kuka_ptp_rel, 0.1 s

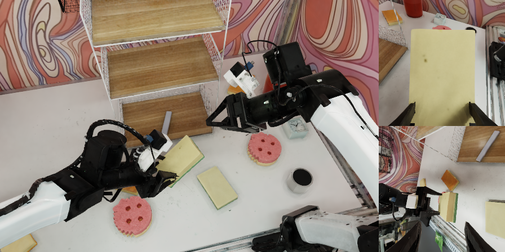R joints 9 65 69 -61 -44 18, 234 -152 282, 28 75 -60, 20 -66 -73, 54. L joints -48 77 41 2 24 8, 207 -28 164, 20 -84 -51, -94 -31 13, 57. Camera -123 -9 789, 58 -12 -81, -22 -98 -1

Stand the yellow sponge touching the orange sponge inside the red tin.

R: GRIP(54.2)
L: PTP_REL {A1 -1.36, A2 0.50, A3 0.03, A4 1.26, A5 -1.52, A6 -1.18}
L: GRIP(16.9)
